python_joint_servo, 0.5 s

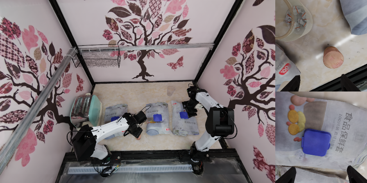R joints -3 98 72 -65 0 79, 298 -321 102, -2 0 -100, -99 -12 2, 82. L joints -54 82 55 -57 -3 -20, 154 105 97, 11 -4 -99, -56 -83 -3, 65. Camera -139 61 914, 64 1 -77, -2 -100 -3
right.servo_j([-0.059, 1.710, 1.257, -1.139, -0.002, 1.387])
right.gripper.move(0.082)
left.servo_j([-0.942, 1.431, 0.958, -1.000, -0.050, -0.347])
left.gripper.move(0.065)

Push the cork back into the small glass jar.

right.servo_j([-0.059, 1.699, 1.281, -1.174, -0.002, 1.387])
right.gripper.move(0.092)
left.servo_j([-1.002, 1.613, 1.008, -0.974, 0.016, -0.336])
left.gripper.move(0.066)
